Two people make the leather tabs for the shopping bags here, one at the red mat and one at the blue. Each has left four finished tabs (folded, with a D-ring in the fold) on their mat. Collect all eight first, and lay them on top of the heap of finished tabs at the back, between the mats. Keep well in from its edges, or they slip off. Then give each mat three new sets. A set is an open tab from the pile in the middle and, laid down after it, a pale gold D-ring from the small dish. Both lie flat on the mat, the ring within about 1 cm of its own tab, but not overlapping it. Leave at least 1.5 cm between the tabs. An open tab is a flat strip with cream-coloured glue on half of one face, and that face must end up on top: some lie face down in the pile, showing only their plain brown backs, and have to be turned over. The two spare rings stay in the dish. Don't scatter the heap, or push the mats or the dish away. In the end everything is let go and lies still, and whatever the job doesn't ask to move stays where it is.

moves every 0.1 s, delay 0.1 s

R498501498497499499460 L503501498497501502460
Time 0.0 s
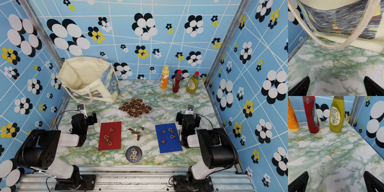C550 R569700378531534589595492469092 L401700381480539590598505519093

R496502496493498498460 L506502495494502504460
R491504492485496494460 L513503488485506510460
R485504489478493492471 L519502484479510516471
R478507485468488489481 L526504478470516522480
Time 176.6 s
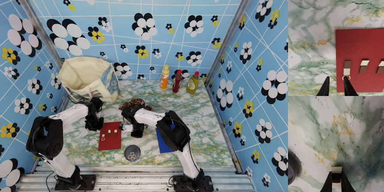C550 R488720348503600497519502598013 L423712355499600498600501507024

R497481501502500502500
R496482502503500503500
R495482503503500503500
R494483503503500503500
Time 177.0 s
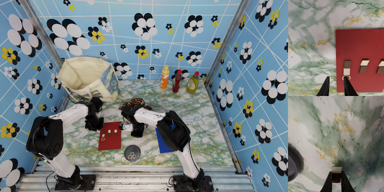C550 R488719347503600497519503598013 L423712355499600498600501507024

R495488503502500502500
R497494502
hold
R501502499
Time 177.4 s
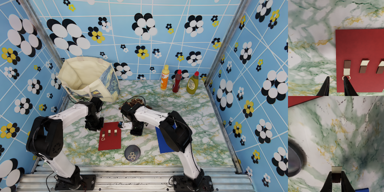C550 R487715349501600499519501598013 L423712355499600498600501507024

hold
hold
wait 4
R500500500 L500500500500500500510
R500499500 L500500500500500500510
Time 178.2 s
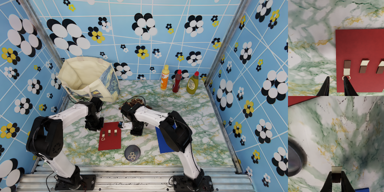C550 R487715349501600499519501598013 L423712355499600498600501507026

R505498500500505500500 L506501496500499500506
R510497500500510500500 L512501493
R524497499500522500500 L528501483
R536497499500533500500 L541502473500498500500
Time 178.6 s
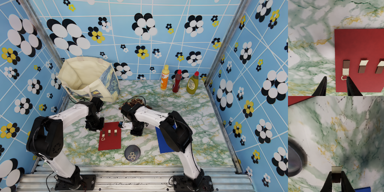C550 R488715348502600498524501597013 L425712354499600498600501508033

R550497501501546501500 L556502461500496500500
R554497503502554501500 L563500456500493499500
R557499502502559501500 L569498454501491499500
R556500503502561501500 L571499453501489499500
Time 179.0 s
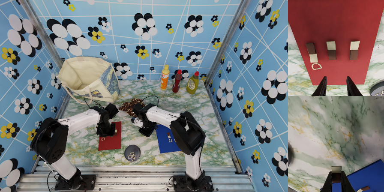C550 R505714347502600497563501578013 L445713343498600497600502503033

R551503502502557501500 L568499455501488499500
R545505502502553501500 L566500460501487500500
R532510502502541501500 L555503468500487500500
R523514502501531501500 L544504472500488501500
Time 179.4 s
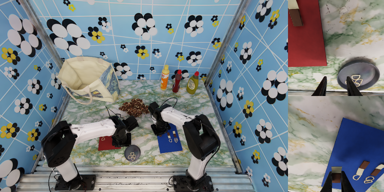C550 R522714347501600498595500532013 L468713328500600499600500506033

R511517502501519501500 L525506481500489501500
R504516502501510501500 L514507488500491501500
R500514503501505501500 L504507494500494501500
R500513502 L501507496500496501500
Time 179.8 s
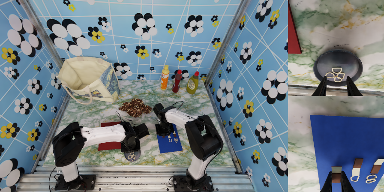C550 R526717347500600499599500513013 L478715322500600499599501513033

R501513500 L500504497
R502513498 L499504497
R502512498 L498503496
R502511498 L498503496
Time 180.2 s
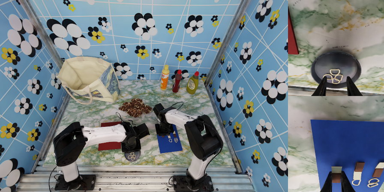C550 R526718348499600501599500512013 L479716323501600499599500516033

R502510497 L497503495
R502509497 L497503495
R503509496 L497503496
R502508496 L497503497
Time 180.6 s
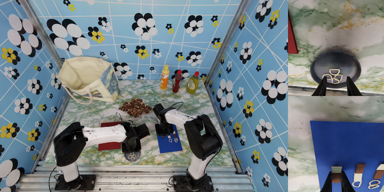C550 R526719348500600500599500512013 L479716322500600499599500516033

R502505498 L496503498
R500502500 L496502498
L497502499
hold
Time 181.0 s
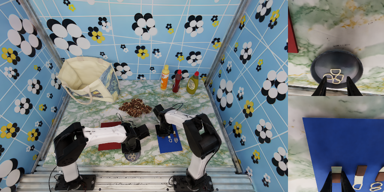C550 R527721347500600499599500511013 L478716322500600499599501516033

hold
hold
R500500500500500500514 L499502500
R500499500500500500511 L499503500
R501492500500500500506 L499507500
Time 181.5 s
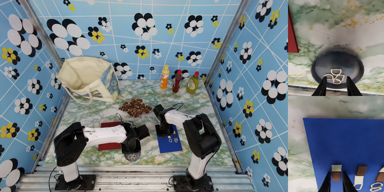C550 R527721348500600499599500511021 L478717322499600498599501516033

R501485500 L500510501500501500500
R511476500 L501512501
R519468502 L503512502
R523469503 L504509503
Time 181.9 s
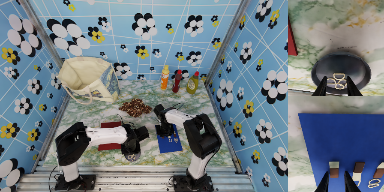C550 R529719347501600497600500510025 L477720321497600497599503516033

R522474503503498501500 L504507503
R513483501502496500500 L504503503
R506489500501496500500 L503501502
R501491499501496500500 L503501502
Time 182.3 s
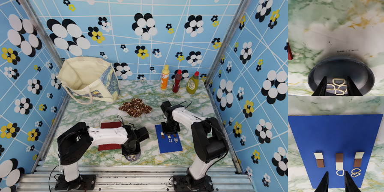C550 R535714348500600498600500507025 L477722321498600498599503516033

R500491500502497500500 L503501502
R500491501502497500500 L502501502
R499491501502497500500 L502501502
R499492502 L502500502
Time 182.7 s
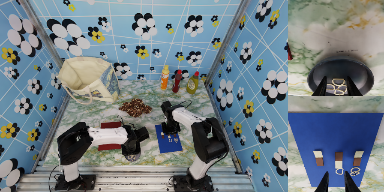C550 R535714347500600497600500509025 L477722321498600498599503516033

R499494502 L501501502
R499496503 L501500501
R499498502
R499499502
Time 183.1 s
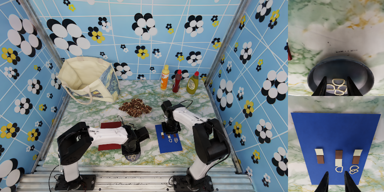C550 R535712347500600498599500511025 L477722321498600498599502516033

hold
hold
hold
hold
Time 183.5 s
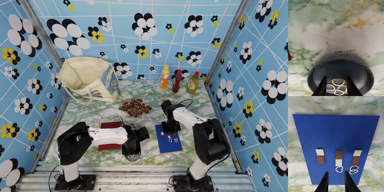C550 R535712348500600499599500511025 L478722321498600498599502515033

hold
L499500500500500500478
L499500500500500500478
L498500499500500501488
L498500498500500501492
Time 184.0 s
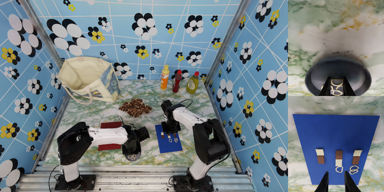C550 R535712348500600499599500511025 L478722322500600499599500515020

L498500499500500501492
L498500499500500501492
L498493499
L498485498
L498478498
L498471498
L503471500
L506475502502500497490
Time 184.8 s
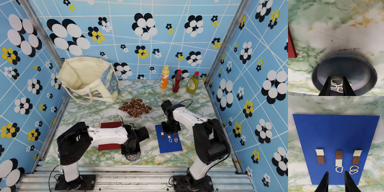C550 R535712348500600499599500511025 L476720321496600497599504515020

L506481502502500497490
L505484501501500497490
L506484502502500497490
L507484502502500496490
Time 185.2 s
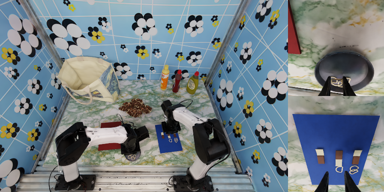C550 R535712348500600499599500511025 L476718321496600497599505515020

L507486502502500496490
L505491502
L502497501
hold
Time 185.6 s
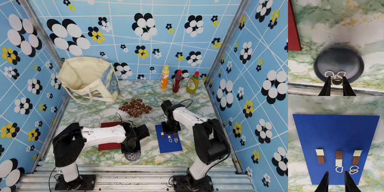C550 R535712348500600499599500511025 L478715321499600499599501515020

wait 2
L500500500
L500499500
R495500497500497500500 L493498505
R490501494500493500500 L486497509
R477501487500483500500 L468497520500502500490
R465501480500474500500 L449499531499503501490
R452502472500462500500 L433501540499505501490
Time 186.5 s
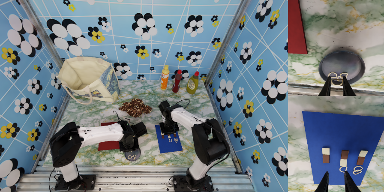C550 R530712346500600499598501520024 L473713325500600499599500516020

R446502466499455500500 L428503542499508501490
R439503462499449500500 L431505539499510500490
R435503461499445499500 L437508536499512500490
R432504462499443499500 L454513527500512500490
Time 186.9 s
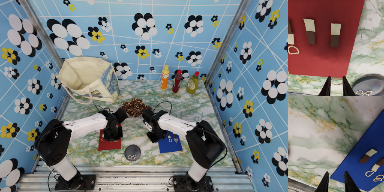C550 R511712335499600499578501563024 L450713340499600498598502518020

R433505462499443499500 L468517519500511499490
R440505464499446498500 L484519509500510499490
R447505466499450497500 L493521504500508499490
R459506471499458497500 L497520501499505500490
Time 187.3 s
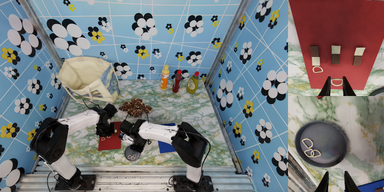C550 R487712324498600500530501595024 L440715346499600499599501511020

R469507476499464496500 L498519500499503500490
R484510484499475496500 L498516501
R494512490499483496500 L498515500
R502512494499490496500 L497513500
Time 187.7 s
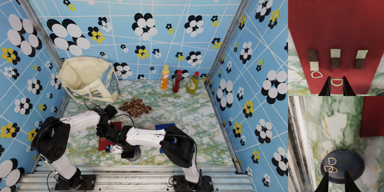C550 R475713317498600500497500600024 L440718347499600499600501508020

R503511496499494497500 L497512498
R503509496499496497500 L497512498
R503508496499497497500 L496512498
R504508496500497497500 L496511497
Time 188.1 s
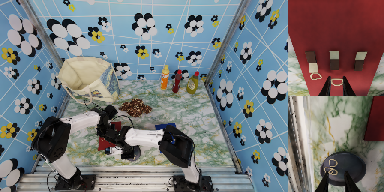C550 R475714317498600500492500600024 L440718347499600500600501508020

R503507496500498497500 L497509498
R503507496500498497500 L498505500
R504507497499498497500
R504505498
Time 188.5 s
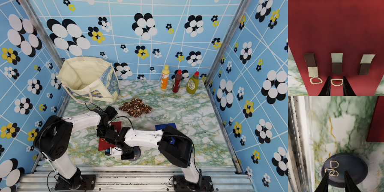C550 R474715316499600499491501600024 L439721346499600499600501507020

R503502499
R503501499
R503501499
R503501500
R503501499
R503501499
R502501500
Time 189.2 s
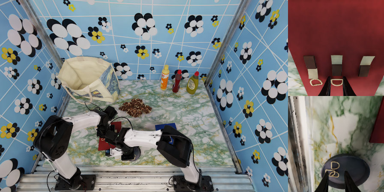C550 R475716316500600499490501599024 L439721347499600499600501507020

hold
hold
hold
R500502501 L500499499499500500514
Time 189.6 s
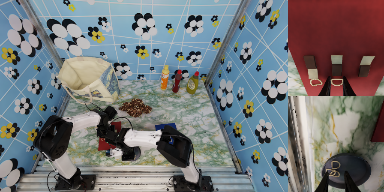C550 R475716316501600499490501599024 L439721347499600499600501507020

R500505502 L500499499499500500505
R500507503 L500492499
R500508504500499501500 L500484500500500500495
R498506503 L501476501
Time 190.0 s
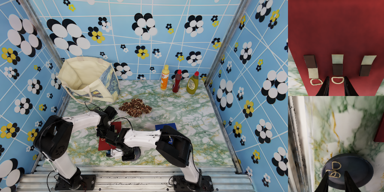C550 R476718315502600498489502599024 L439721346498600498600502507024

R497503503 L502468504
R496501504 L503470506503500498500
R496501504 L502475505503500498500
R497501504 L501484503
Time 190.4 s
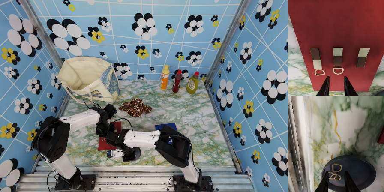C550 R476719315502600498488502599024 L439716346498600497600502508024

R497501504 L501487502
R498501503 L502488504
R499501503 L503488505503500498500
R500503502 L503488506503500498500
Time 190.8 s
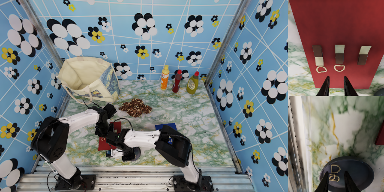C550 R475719316501600499488501599024 L438715345497600495600503508024

R500506501 L504488506504500498500
R500508500 L503489505504500498500
R500509499 L502493503
R499506500 L501497502
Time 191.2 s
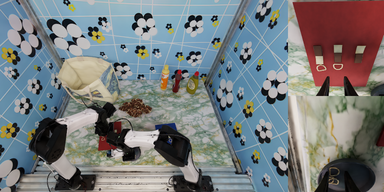C550 R476721316501600499488501599024 L439713347499600498600501508024

R498502500
hold
hold
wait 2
R499500500501500500487
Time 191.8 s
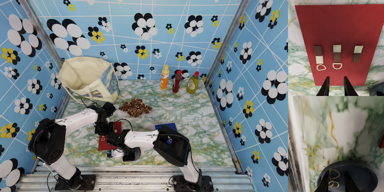C550 R476722316501600499488501599024 L439712347500600499600501508024

R499500500501500500487
R500500499500500500493
hold
hold
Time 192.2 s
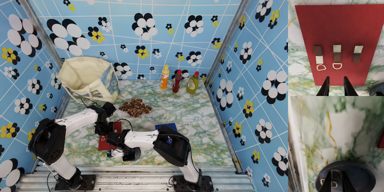C550 R476722317501600500488500599016 L439712347500600499600501508024

hold
R500493498500500500506
R500485498
R501478498
R500470499
R498472500
R497476500
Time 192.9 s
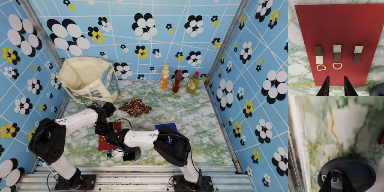C550 R476720316503600499488502599016 L439712347499600499600501508024

R498480500
R498482500
R496483500501501503500
R495483501501501504500
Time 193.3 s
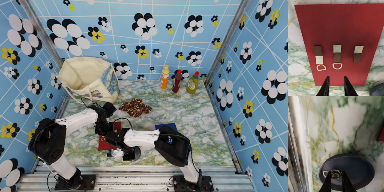C550 R477719316504600498488502599016 L439712347499600499600501508024

R495485501501501504500
R497490500
R499496499
hold
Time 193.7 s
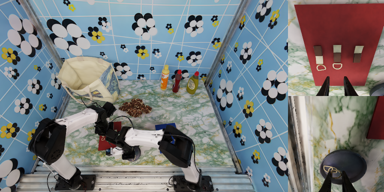C550 R476714317501600500489500599016 L439712347499600499600501508024

hold
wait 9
L500500499499500500494
R500500500 L500500499500500500494
R503499502500503500500
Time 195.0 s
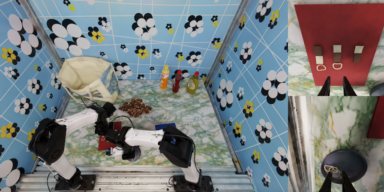C550 R476714316501600499489501599016 L439712347499600499600501508020

R507499504500506500500
R519499508500515500500
R530499513500524500500
R545498519500536499500
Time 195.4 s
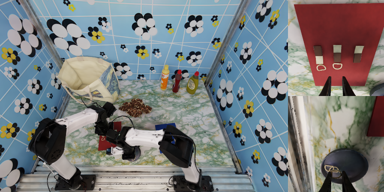C550 R478714317501600499496501600016 L439712347499600499600501508019

R551496525501545500500
R557497528501552501500 L506500495500499500500
R562499528502557501500 L512500490500497500500
R564500528501559500500 L527501478500493500500
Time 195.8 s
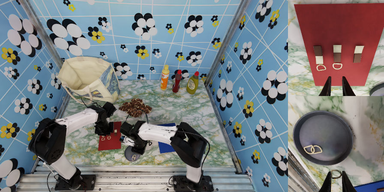C550 R494714324501600498539501592016 L440712347499600499600501508019

R563500528501560500500 L540501467500490500500
R558500527502557500500 L552501456500485500500
R556501523501553500500 L558500452500480500500
R548504518501545500500 L560500451500476500500
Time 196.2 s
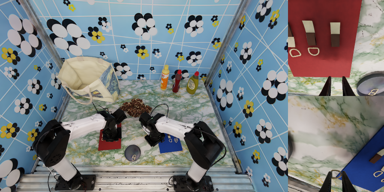C550 R514713333500600498585501553016 L454713336499600498599501511019

R541508515501539500500 L560501452500474500500
R529513509501527499500 L553502460500474500500
R519515506501519499500 L545503465500476501500
R511515503501511500500 L529504478500480501500
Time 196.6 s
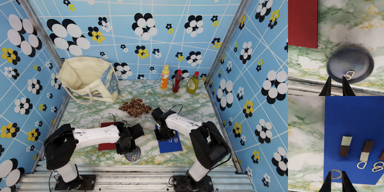C550 R525715338500600498598501518016 L473713319500600499597500526019

R508516501501506499500 L518504487500485501500
R507516499500504499500 L506504495500489501500
R507515499499502498500 L502504498500493501500
R507512499 L502503499500496501500
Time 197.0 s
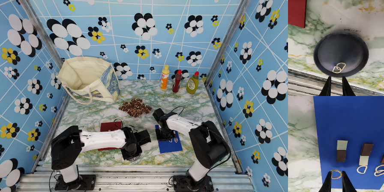C550 R526718339499600500599501513016 L479714315500600499593500538019

R507511498 L501503499500497501500
R508509497 L500503499
R508508497 L500502498
R509508496499502498500 L499502498
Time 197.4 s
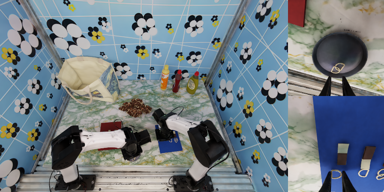C550 R525719340498600500599502513016 L480715315501600499592500540018

R509508496 L499502498
R509508496499502498500 L499502498
R507505497 L499501498
R504503500
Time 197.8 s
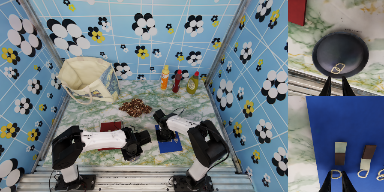C550 R527720339499600499599501512016 L480715315500600499591500541018

R502502500
hold
hold
hold
